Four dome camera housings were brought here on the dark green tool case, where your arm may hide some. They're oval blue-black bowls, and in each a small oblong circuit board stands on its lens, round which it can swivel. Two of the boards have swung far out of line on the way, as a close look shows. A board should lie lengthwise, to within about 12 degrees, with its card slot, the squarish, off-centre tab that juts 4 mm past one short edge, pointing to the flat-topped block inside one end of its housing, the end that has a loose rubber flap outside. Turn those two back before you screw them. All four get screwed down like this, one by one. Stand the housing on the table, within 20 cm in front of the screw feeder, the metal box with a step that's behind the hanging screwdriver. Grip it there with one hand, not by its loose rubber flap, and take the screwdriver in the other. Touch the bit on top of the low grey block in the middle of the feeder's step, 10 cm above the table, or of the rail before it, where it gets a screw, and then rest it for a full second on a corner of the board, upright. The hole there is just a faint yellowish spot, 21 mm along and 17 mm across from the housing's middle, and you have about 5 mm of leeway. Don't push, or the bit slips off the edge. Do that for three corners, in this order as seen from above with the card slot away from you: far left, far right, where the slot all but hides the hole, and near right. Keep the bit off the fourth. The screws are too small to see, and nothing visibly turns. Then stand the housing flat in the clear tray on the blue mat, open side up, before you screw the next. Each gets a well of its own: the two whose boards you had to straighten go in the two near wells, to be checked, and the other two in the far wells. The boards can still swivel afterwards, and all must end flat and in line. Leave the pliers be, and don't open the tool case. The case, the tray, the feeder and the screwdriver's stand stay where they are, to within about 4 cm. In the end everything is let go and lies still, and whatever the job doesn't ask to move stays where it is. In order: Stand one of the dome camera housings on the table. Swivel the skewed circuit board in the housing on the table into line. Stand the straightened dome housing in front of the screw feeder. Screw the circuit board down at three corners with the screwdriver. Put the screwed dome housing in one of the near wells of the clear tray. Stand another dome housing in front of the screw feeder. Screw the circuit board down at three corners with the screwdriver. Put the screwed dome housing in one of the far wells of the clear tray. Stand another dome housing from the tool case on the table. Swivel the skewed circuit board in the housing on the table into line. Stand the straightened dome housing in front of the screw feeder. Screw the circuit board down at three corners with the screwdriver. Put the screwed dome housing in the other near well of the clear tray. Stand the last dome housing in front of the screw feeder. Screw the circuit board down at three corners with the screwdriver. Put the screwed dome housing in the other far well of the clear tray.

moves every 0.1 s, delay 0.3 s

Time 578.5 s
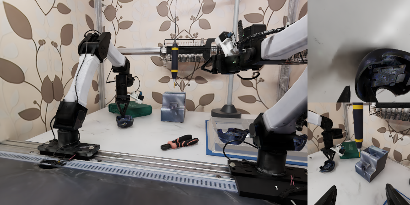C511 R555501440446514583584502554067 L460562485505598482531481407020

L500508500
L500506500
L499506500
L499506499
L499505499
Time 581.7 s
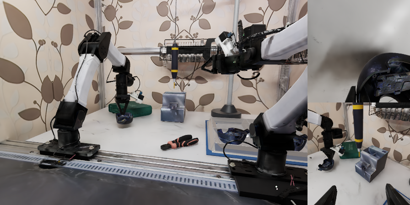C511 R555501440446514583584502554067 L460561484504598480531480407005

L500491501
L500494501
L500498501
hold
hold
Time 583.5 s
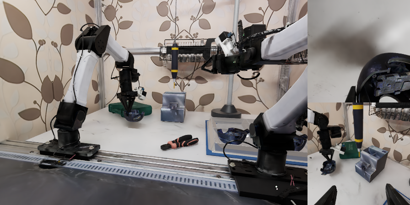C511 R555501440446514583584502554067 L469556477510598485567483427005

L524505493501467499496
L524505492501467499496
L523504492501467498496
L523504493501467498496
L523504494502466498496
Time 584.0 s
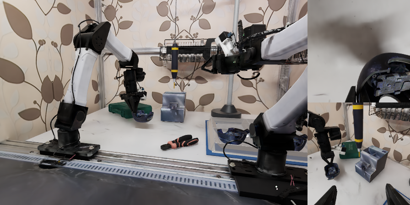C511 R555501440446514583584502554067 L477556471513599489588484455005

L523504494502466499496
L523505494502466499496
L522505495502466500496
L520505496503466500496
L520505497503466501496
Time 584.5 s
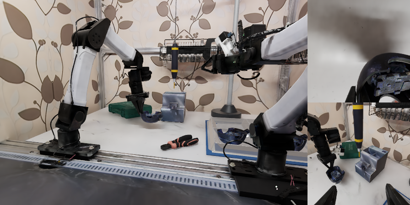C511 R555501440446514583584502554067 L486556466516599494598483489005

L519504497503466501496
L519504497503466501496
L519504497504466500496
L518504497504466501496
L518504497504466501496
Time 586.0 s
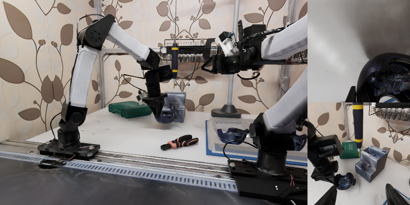C511 R555501440446514583584502554067 L505557455514599509570484570005

L500525506502498503496
L499524505502498503496
L499522505502498503496
L499519505502498503496
L499517505502498503496
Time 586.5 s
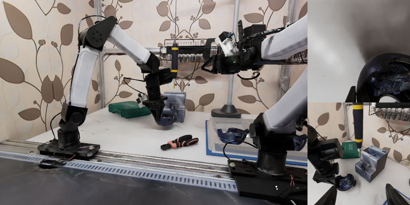C511 R555501440446514583584502554067 L505560455514599509569484571005

L498517504502498504516
L498518504502498504516
L497515503501498503513
L497511501501499503500
L498504500
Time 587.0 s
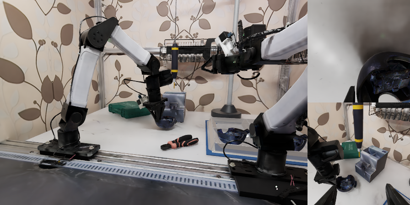C511 R555501440446514583584502554067 L505562456514599510568483571013

hold
hold
hold
hold
hold
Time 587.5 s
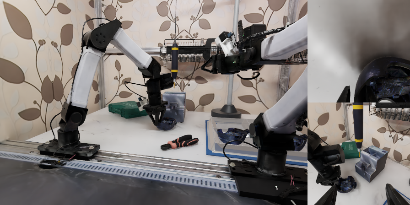C511 R555501440446514583584502554067 L505565456511599512568484572020

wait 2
L499494498
L498487498
L499475498
L500463499
L503458501501502498500
L502458501502503498500
L501469500502509500500
L500478499503515502500
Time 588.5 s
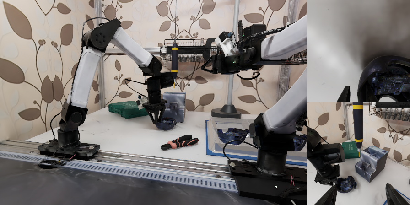C511 R555501440446514583584502554067 L504562456509599510568487572020

L500485499504521503500
L501487500505525504500
L502487502506527504500
L503487504507528504500
L503488505507528504500
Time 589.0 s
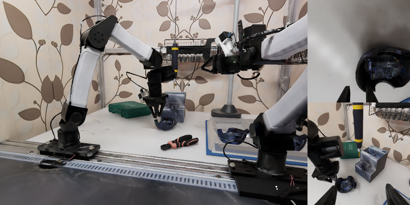C511 R555501440446514583584502554067 L504556455507599510577488563020

L503489505508528504500
L503490505508528503500
L503490505509529503500
L502491505509529502500
L503491505510529501500
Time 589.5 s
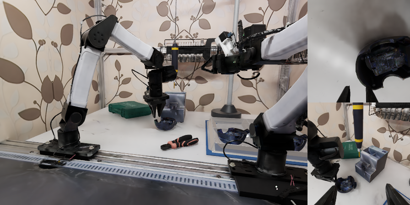C511 R555501440446514583584502554067 L504556455504599513593491535020

L504489505510529500540
L506486506511529499540
L507485507512529498540
L507486507512529497538
L508486507512529496528
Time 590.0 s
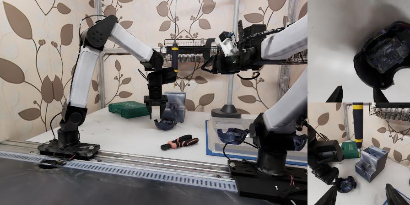C511 R555501440446514583584502554067 L503558455503598517600497502049

L509486508512529496509
L510485509512529495500
L511485509512529494500
L511485509512529493500
L512484508512529492500
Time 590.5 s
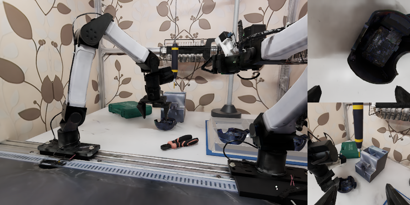C511 R555501440446514583584502554067 L502558455508597523595499469096

L513484508511527491500
L513484509510524491500
L513483510508516491500
L513483509506510492500
L512483508505506492500
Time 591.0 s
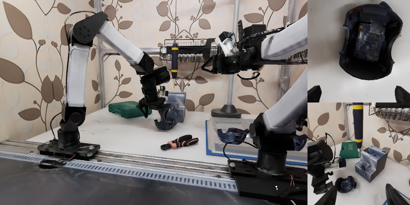C511 R555501440446514583584502554067 L502559454517595526580502440096

L510484507504504492500
L509484507503503492500
L508485506503502493500
L507486506503501494500
L506491503502501496500
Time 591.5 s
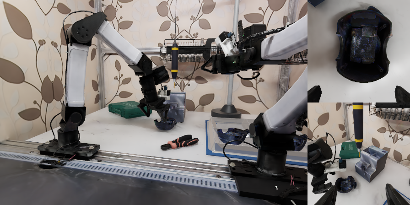C511 R555501440446514583584502554067 L503558455522594527573503432096

L503496502
hold
hold
hold
hold
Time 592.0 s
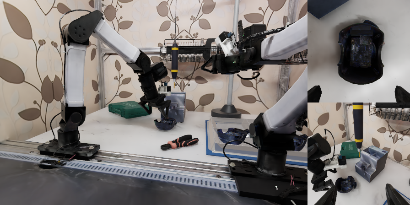C511 R555501440446514583584502554067 L505555457527592529572501431096

L502504501
L503509502
L506515503
L507523504499501501500
L507531504
L506535503498502503500
R499499502 L505531503498502502500
R497498505 L504527503
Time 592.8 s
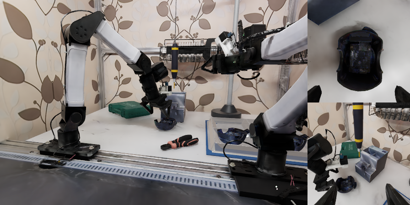C511 R555501440446514583584502554067 L507556458530590531572500430096

R492494513501501501500 L504517503501501499500
R486489521503502501500 L504512503503501497500
R481484528504503502500 L504506502507501494500
R482483533504504502500 L504500502510500490500
R483481535505505503500 L505495503514500486500
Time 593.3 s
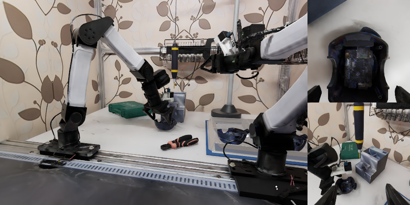C511 R553500441446513583584501555067 L509563460531590530571500429096

R483478534506506503500 L508488506517500482500
R482475534507505504500 L510486508520499481500
R481476535506505504500 L511486508521499480500
R482478535506505504500 L511485508522499480500
R481480534506505503500 L512483508522500479500
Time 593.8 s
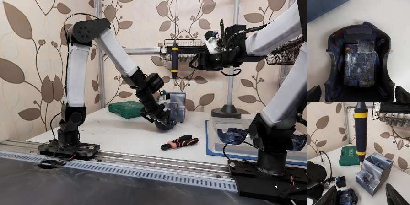C511 R544497453445512583584501555067 L508566459541583539570499429096

R482481532505505503500 L513481509523500478500
R483482531505505503500 L513481508523500477500
R486485527504504503500 L511487506522499478500
R488490524503504503500 L508489505521499479500
R487495526501503502500 L508487505520499480500
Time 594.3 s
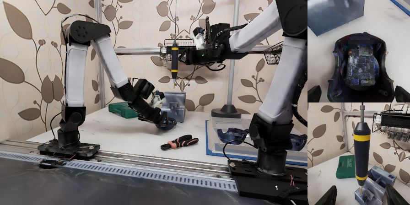C511 R535491466447506585585500553067 L508565459556562555570499429096

R484497529 L507483505519499481500
R487499523 L507480504515499484500
R489501520 L506482502511499488500
R490501518 L504486501508500491500
R489499519 L502495498506500495500
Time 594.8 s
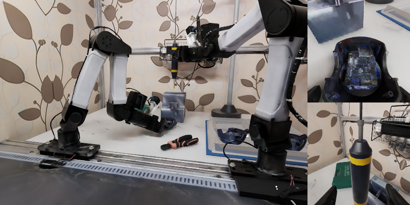C511 R529488477449503586586500551067 L508568460565541564570500429096

R489500516 L500503497504500498500
R491502513 L499504496
R492501511 L499503496
R493501511 L499503496
R493502511 L499505496
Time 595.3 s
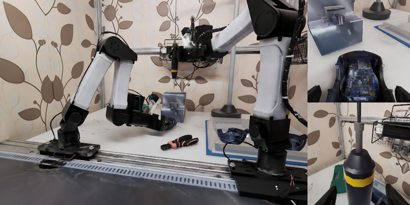C511 R526488483450503586586500550067 L510564461568529567570500429096

R493504510 L499506496
R494505507 L499506497
R495505505 L499503499
R496504503
R496503503
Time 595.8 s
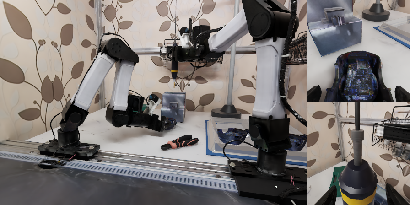C511 R524487487450502586586500550067 L510564461568528568570500429096

R496504503
R496503503
R497504503 L500502499499500500468
R499502502 L500501499499500500468
L500501500499500500483
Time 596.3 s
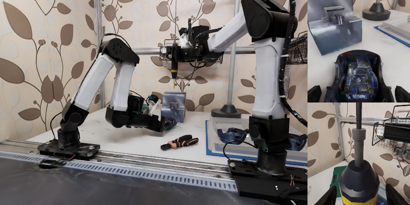C511 R524487487450503587587500550067 L510564461568528568571501429096

L500502500499500500489
L500501500499500500489
L500501500499500500489
hold
hold
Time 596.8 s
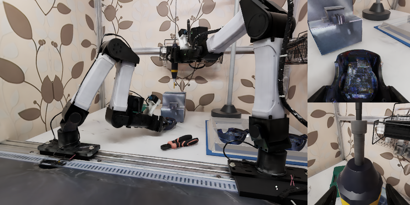C511 R523488488451503587587501549067 L510564461568528568571501429076

L500502500
L500503500
L500504500
L500505500
L500505500
L500505500
L500505500
L500505500
L500505500
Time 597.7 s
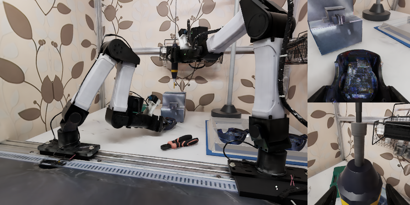C511 R523488488451503587587501549067 L510564461568527568571500429076

L500505500
L500505500
L499505500
L499505499
L499505499
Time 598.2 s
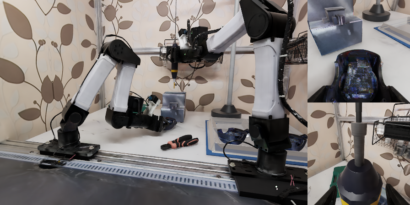C511 R523488488451503587587501549067 L510564461568526568571500429076

L499504499
L499504499
L499504499
L499504499
L499504499
L499504499
L499504499
L499504499
L499504499
L499504499
R500500500500500500460 L499504499
R500500500500500500460 L499504499
R500500500500500500470 L499504499
R500500500500500500487 L499504499
R500500500500500500488 L499504499
R500500500500500500488 L499504499
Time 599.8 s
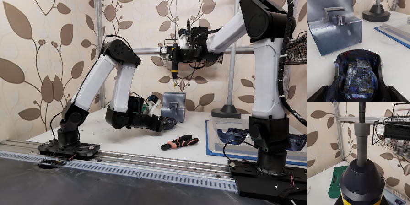C511 R523488488451503587587501549031 L510564461568526568571500429076

L499504499
L499504499
L499504499
L499504499
L499504499
L499504499
R501511510 L499504499
R501521520 L499504499
R502531529 L499504499
R502540532 L499504499
R505541531 L499504499
R506540526 L499504499
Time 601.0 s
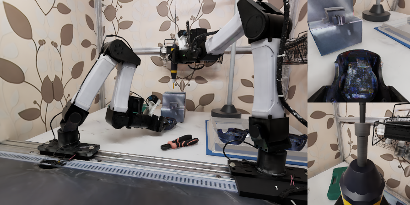C511 R522490490450502587587501550031 L510564461568526568571500429076

R505540522 L499504499
R505539514 L499504499
R504539508 L499504499
R505537503497499499490 L499504499
R506539500495499498490 L499504499
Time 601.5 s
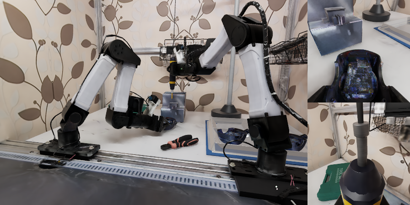C511 R522503500451502587587501549031 L510564461568526568571500429076

R506539499493500498490 L499504499
R506542499492500497490 L499504499
R506542500491500497490 L499504499
R506542500490500497490 L499504499
R506534500490500497490 L499504499
